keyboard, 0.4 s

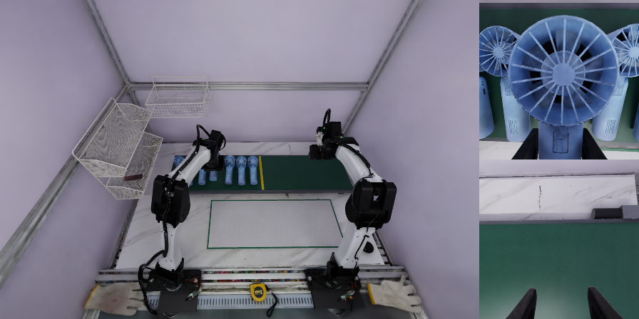R 373 719 617, 0 85 52, 100 0 1, 50. L -117 769 569, -2 95 31, 100 2 2, 34. Camera 894, 1 78 63, 100 -1 0

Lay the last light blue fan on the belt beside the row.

L> a2 f2 w1 x14
